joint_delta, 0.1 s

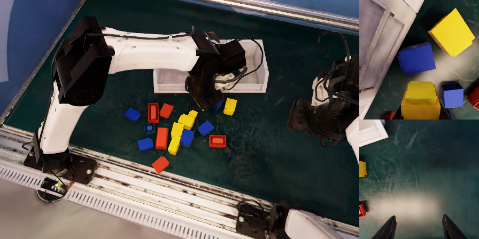R joints 2 65 53 -56 0 2, 245 -298 150, 34 1 -94, -2 -100 -2, 58. L joints -50 126 101 -57 -1 -8, 289 -42 58, 10 -8 -99, -67 -74 -1, 32. Camera -87 -78 699, 42 13 -90, 28 -96 -1

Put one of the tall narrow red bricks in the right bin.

R567491490481523583496 L500467583401500501468
